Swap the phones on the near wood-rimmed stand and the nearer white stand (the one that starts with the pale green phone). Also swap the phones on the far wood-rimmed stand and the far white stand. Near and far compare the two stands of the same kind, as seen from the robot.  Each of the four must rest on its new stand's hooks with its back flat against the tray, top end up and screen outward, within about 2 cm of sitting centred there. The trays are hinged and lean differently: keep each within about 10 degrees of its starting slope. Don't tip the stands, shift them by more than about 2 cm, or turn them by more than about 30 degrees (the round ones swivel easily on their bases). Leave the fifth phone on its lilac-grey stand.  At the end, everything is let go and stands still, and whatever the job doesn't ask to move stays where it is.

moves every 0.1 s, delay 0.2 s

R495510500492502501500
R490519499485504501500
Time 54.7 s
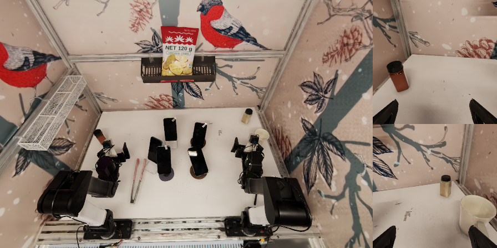C551 R574686375514513598599507485093 L405691372480515597598502520093

R476515503480504501500
R469507506479504502500
R473505505481505501500
R475508502479506501500
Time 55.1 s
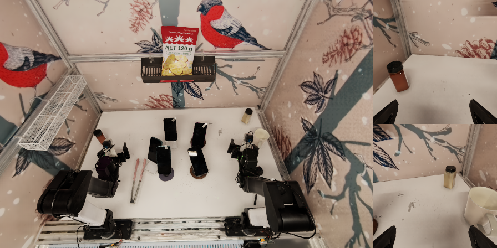C551 R565688376512526596599506486093 L405691372480515597598502520093

R474511500477506501500
R471507502479505501500
R469506502479505501500
R468510500477505500500
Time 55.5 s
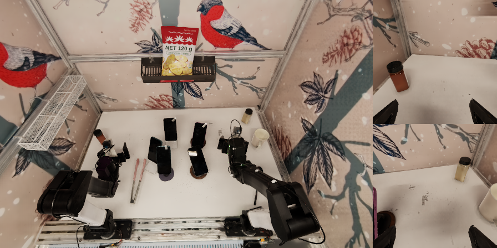C551 R551686380511544589599505485093 L405691372480515597598502520093

R470509498477505499500
R469506498478505499500
R469506497477505499500
R471507497478505499500
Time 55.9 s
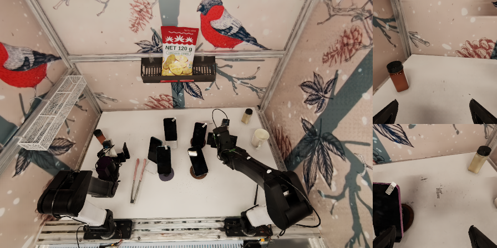C551 R538685383510560579599504484093 L405691372480515597598502520093

R470506497479504499500
R473505496480504498500
R474503497482503498500
R485504494487502498500
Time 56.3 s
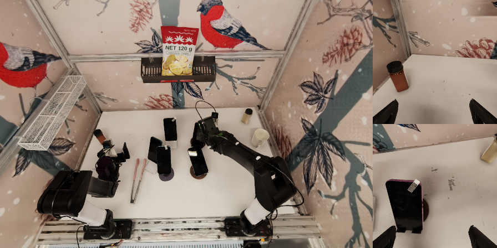C551 R526685386510573568598502482093 L405691372480515597598502520093

R489505493488502499500
R490505493490502499500
R485502498491501499500
R485501498493500499500
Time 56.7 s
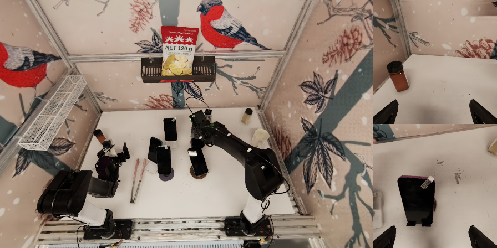C551 R522685386511579561598501481093 L405691372480515597598502520093

R489502497493500499500
R492502497495500499500
R492501498496501499500
R491501499496500499500
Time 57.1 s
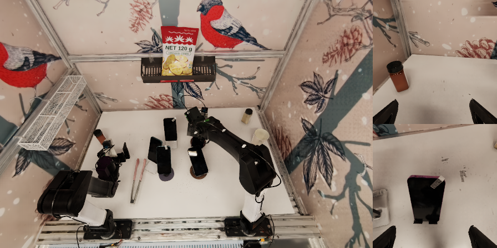C551 R518684387511581557598500481093 L405691372480515597598502520093

R490499501497500500500
R492500500
R495501498
R497502497
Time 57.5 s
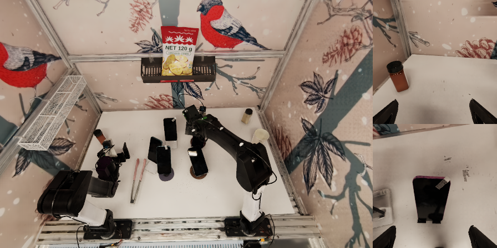C551 R516683388510582556598501481093 L405691372480515597598502520093

R497502498
R497502498
R498501498
hold
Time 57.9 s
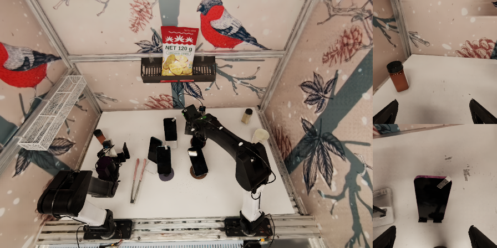C551 R515684388510583555598500481093 L405691372480515597598502520093

hold
hold
hold
hold
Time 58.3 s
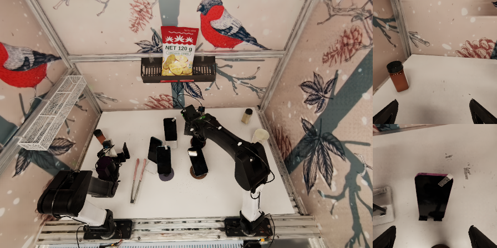C551 R515684387510583554598500481093 L405691372480515597598502520093

hold
R501507510501502501500
R501514518502503502500
R502522526502504502500
R503524528502505502500
R505519527502504503500
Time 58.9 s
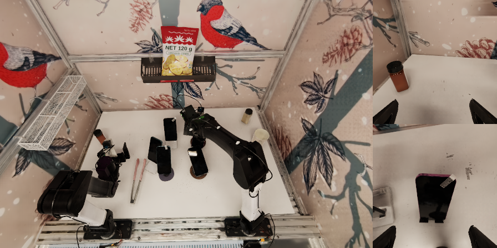C551 R514690390512584553598499480093 L405691372480515597598502520093

R504514523503503503500
R503510519503502503500
R502508516503501503500
R502508514502500502500
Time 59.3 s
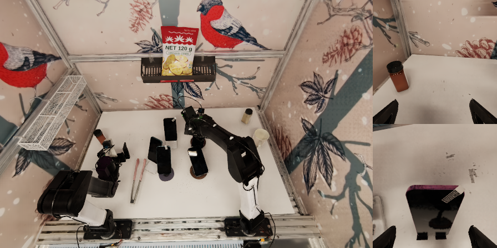C551 R516696396513584553597499477093 L405691372480515597598502520093

R503507512
R503507510
R503507509
R504508508
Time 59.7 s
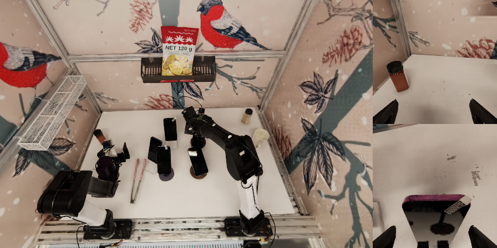C551 R516698398513583554597500476093 L405691372480515597598502520093

R505510508500500500500
R505510506
R504508504
R503504503
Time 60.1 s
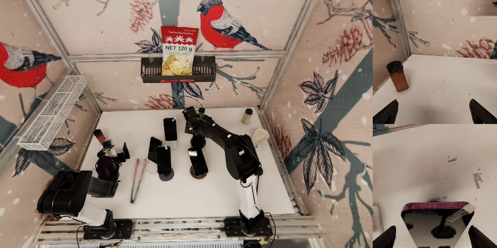C551 R516700399513583554597501475093 L405691372480515597598502520093

R503500504
R503500504
R503500504
R503500503
R502501502
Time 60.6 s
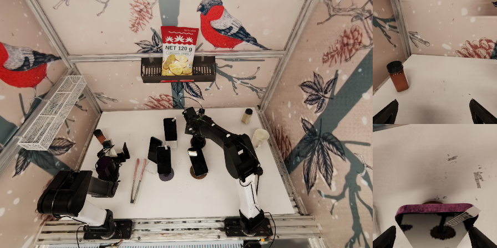C551 R516700400513583554597500475093 L405691372480515597598502520093

hold
hold
R500502498
R501502498
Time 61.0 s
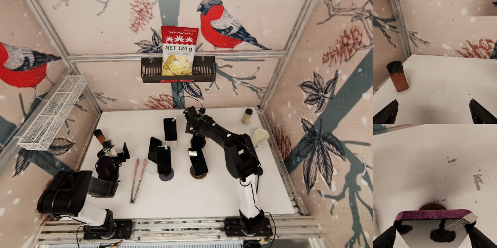C551 R517700401513583554597501475093 L405691372480515597598502520093

R501502498
R501502498
R501502498
hold
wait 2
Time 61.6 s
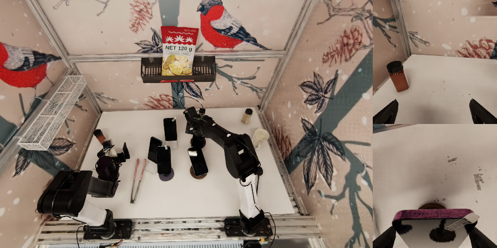C551 R517701400513583554597501476093 L405691372480515597598502520093

hold
R500498500500500501462
R500498500500500500462
R500498500500500500480
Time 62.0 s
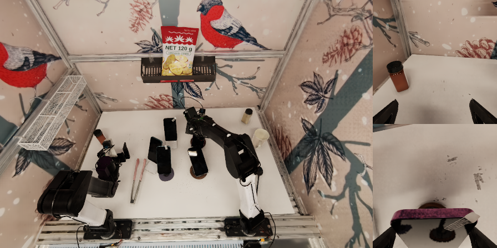C551 R517701400513583554597501476075 L405691372480515597598502520093

R500499500500500500484
R500498500500500500484
R500499500500500500484
L506499505498500497500
L513499510496500495500
L521489518496501493500
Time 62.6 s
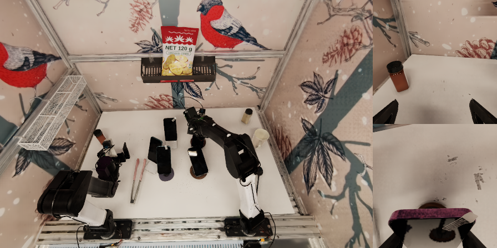C551 R517701400513583554597501476072 L405692372480516597598501520093

L526478524498501491500
L526474525499501491500
L517485516498500493500
R500495502501500501490 L517490515495499494500
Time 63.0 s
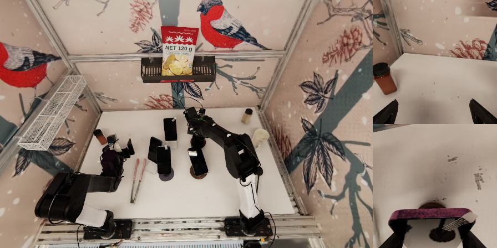C551 R517701400513583554597501476072 L415686380486518597599494515093

R499491503503500501490 L521488517494499493500
R499487505504500501490 L529478524496500492500
R499486505504500501490 L522480519498499494500
R499481506506500502490 L522488516495498495500
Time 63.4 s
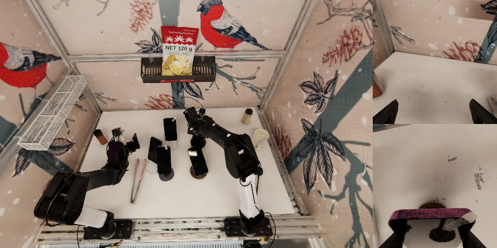C551 R517701400513583554597501476072 L422683385489523597598489514093

R498475506507500503490 L525495515492498495500
R498469507508500504490 L533493519491499495500
R498468507508500504490 L524493515493499496500
R499462505508500504490 L525496510492498496500
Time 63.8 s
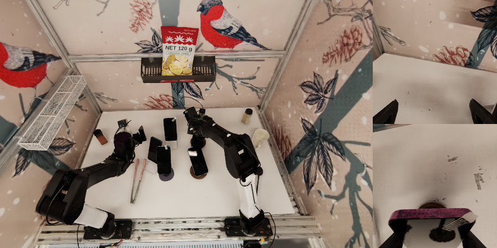C551 R517701400513583554597501476072 L431678391491527596598484513093

R499458503508499504490 L528499508491498497500
R500454501508498505490 L537496510491499497500
R499457502508498505490 L529496507493499498500
R511460497503497504490 L526498502492497498500
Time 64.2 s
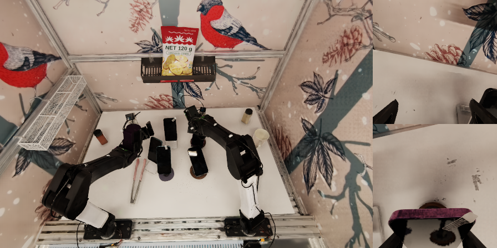C551 R517696400511582556597503477072 L442675395494533594597481513093

R522464491498496503490 L529499499491497499500
R532466486494495503490 L537497499491497499500
R525468488496496502490 L530497498493498499500
R522475485494494502490 L526499493493497500500
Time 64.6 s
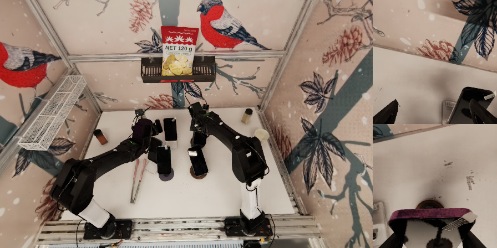C551 R523690397508585552598504478071 L454673396496539592597480513093

R521482483492493502490 L526501490492497501500
R523487479490493502490 L533499489491497501500
R519486484493494502490 L527498490493498501500
R519489483493494502490 L525500486493497501500
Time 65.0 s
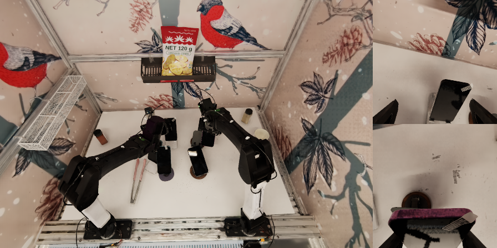C551 R532688392506590543598502482071 L465672394498545589597479513093

R517493481492494502490 L523503482493496502500
R520498478489493502490 L529502480493496502500
R516498482491495501490 L523502483494497502500
R516502480490495501490 L521503480494496502500
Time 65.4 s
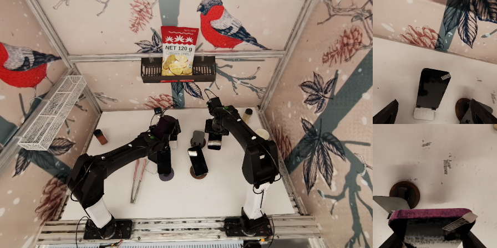C551 R539688388504594533599501485071 L476672389499551586597479514093

R516505478489494501490 L519505478494495503500
R519509476487494501490 L524505475494495503500
R516508479489495501490 L519504479495496503500
R516512478488495501490 L517507476495495503500
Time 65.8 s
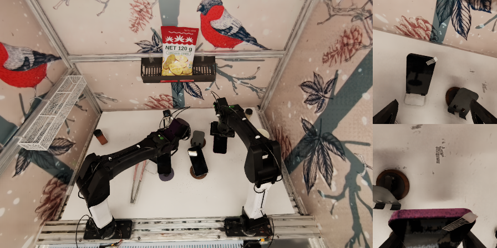C551 R547691382503598521599499488071 L488672381499556583597480514093

R515516476486494501490 L514509475495494504500
R518521473484494501490 L518511471495494504500
R515518478486496501490 L514509476497495504500
R515522476484496501490 L512512475497495504500
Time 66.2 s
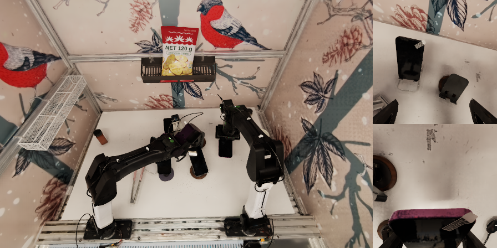C551 R552693378502599513600499491071 L495674375498560580597481516093

R515525474483495502490 L510514475497493504500
R518529470481495502490 L513516472497493504500
R515524474484496501490 L509513477498494504500
R514525475485496501490 L508515474498495505500
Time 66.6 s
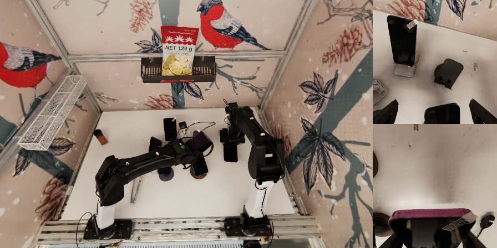C551 R558699373502600500600498494071 L503679366496563578597483519093

R514527476485497502490 L507516474498494505500
R516530475484497502490 L508516473499494505500
R513534479487498502490 L507516473499495506500
R506532483491498501490 L503513475499495506500
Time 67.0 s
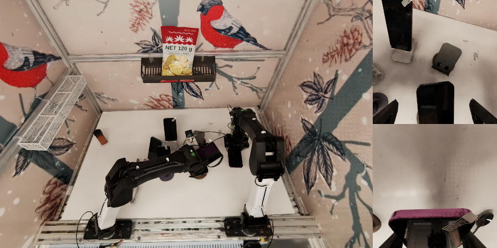C551 R564708368502599487600497495071 L510685356494566575596485522093

R500528489494498501490 L500508481500495506500
R499522494496499501490 L497504488501495505500
R498519495497499501490 L496502491502496506500
R498518492496499501490 L495501493502498506500
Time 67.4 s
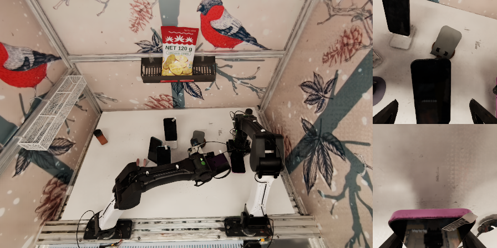C551 R566715366502599483600497496071 L513689349491568573596487524093

R498516491496499501490 L496500493502498506500
R498516491495499501490 L497500494502499505500
R498513491495499501490 L496500496503499505500
R497513490495499501490 L495500498503499505500
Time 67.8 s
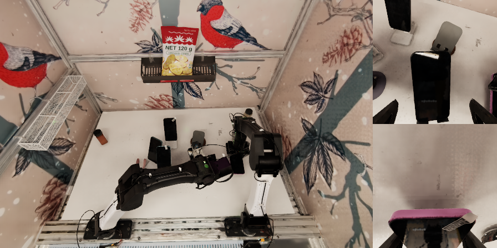C551 R566718366502599484600497496071 L514689347491568573596486525093

R497513488495500501490 L494499500503499506500
R497513487494500501490 L493500500502499506500
R498511489494500501490 L493500500502499506500
R498508490495500501490 L494499500502499505500
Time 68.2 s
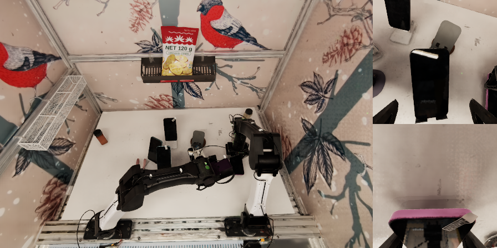C551 R566721365502599483600497496071 L514690347491568573596486525093

R498506490495500501490 L495499500502499504500
R497504490495500501490 L497498500502500503500
R497504489495500501490 L498498501
R497504489495500501490
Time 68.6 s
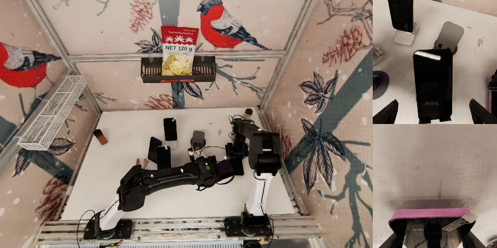C551 R566722365502599483600497496071 L513690347488566574596490525093

R498504490495500501490
R498503491496500501490
R499501493497500501490
R499500495
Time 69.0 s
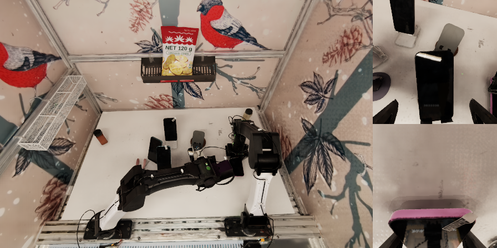C551 R566723364501598480600498496071 L512689347487565575596490525093

R500499498
hold
hold
hold
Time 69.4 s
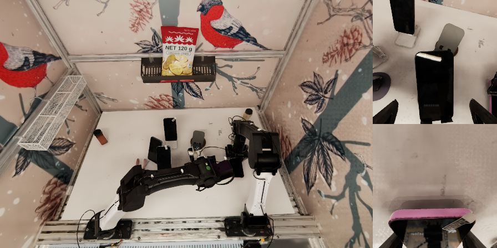C551 R565723363501598479600498496071 L512689347487565575596490525093

hold
L497503502498496504500
L493506504497493508500
L498512512497491508500
L498518515497491508500
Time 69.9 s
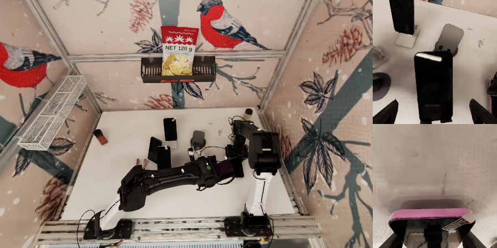C551 R565723363501598479600498496071 L515689348485566574596492527093

L496516515498492506500
L490514514498494504500
L487510511499496503500
L489508511499497502500
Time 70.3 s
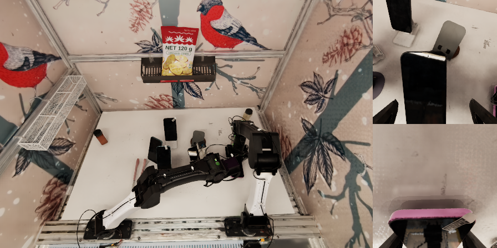C551 R565723363501598479600498497071 L516695352478566572595497532093

L491510510
L493509509
L493511507
L492511505
